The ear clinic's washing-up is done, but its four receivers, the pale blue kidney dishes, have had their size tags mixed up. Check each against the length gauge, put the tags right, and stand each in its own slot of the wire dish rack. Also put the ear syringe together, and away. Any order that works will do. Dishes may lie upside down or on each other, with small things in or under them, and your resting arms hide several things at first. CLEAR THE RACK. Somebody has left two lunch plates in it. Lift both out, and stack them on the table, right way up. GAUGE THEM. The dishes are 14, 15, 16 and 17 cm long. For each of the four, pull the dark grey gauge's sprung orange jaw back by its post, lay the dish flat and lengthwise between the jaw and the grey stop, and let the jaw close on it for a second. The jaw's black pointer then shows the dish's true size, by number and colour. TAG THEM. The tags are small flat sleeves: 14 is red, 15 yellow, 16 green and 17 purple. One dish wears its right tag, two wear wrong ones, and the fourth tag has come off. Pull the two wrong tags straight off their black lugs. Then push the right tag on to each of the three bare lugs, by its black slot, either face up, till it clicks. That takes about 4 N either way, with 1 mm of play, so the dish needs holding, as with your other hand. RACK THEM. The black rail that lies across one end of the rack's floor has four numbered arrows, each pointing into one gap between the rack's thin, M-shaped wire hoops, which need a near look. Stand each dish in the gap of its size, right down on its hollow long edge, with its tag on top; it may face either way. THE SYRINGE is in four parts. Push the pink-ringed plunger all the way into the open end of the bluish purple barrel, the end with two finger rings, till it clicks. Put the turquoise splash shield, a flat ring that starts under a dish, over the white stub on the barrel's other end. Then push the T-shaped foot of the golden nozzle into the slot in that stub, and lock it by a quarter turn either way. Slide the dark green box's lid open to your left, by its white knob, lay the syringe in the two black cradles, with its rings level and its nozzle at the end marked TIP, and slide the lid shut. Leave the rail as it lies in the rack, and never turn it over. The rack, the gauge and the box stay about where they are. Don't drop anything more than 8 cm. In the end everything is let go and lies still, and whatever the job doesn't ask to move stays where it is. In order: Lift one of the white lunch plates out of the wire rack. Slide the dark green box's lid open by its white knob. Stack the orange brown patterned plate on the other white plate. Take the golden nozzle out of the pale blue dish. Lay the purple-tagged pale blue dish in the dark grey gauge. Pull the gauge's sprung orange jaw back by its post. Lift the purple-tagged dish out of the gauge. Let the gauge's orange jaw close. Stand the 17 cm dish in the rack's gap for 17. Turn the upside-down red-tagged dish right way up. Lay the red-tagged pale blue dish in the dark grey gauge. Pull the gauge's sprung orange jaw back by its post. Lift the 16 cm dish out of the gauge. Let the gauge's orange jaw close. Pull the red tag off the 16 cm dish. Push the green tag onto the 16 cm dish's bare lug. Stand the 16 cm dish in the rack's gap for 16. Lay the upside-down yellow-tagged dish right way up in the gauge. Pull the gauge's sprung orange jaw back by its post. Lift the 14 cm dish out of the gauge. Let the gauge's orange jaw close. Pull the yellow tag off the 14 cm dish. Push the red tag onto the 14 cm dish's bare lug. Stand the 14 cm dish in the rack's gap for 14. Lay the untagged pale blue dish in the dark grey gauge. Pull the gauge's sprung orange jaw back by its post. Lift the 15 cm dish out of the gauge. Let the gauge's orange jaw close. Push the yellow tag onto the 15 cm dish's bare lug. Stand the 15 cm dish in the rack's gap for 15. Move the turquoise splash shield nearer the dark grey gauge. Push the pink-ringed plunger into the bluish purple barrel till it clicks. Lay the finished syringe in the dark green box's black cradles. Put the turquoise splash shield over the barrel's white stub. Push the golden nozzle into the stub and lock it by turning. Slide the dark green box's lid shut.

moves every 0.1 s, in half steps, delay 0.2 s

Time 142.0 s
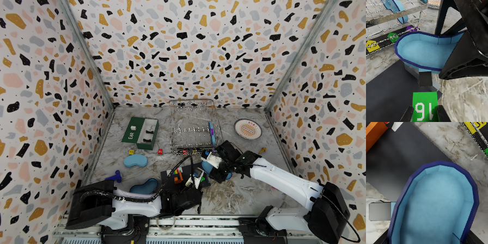C550 R539695335465591521549499587068 L522691319556548567580489441024

R508500503500506497490
R508500503500506497490
R508500503
R508500503
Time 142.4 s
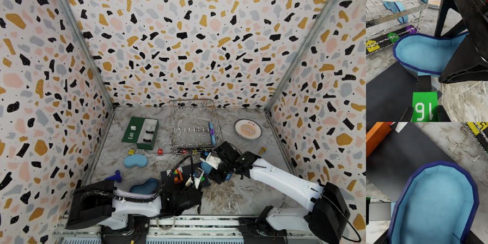C550 R538695334465591521549499587068 L522691319556548567580489441024

R506500502
R506498502
R504498501
hold
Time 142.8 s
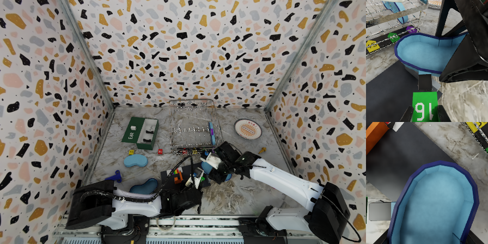C550 R539695334466591522551499586068 L522691319556548567580489441024

hold
R499496502
R499496502
R499496502
R499498502
R497498500
hold
R496496502
R494496501
R492494501
R489492501
R489492501
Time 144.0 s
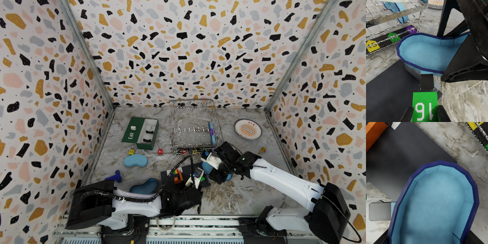C550 R539695334467592522552499586068 L522691319556548567580489441024

R492494501
R494498501
R496500499
R494500501
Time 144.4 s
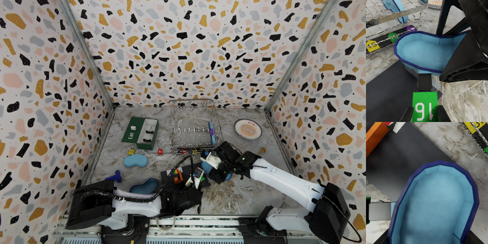C550 R538694334466591522552499586068 L522691319556548567580489441024

R494500501
R496500502
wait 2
R500504500
hold
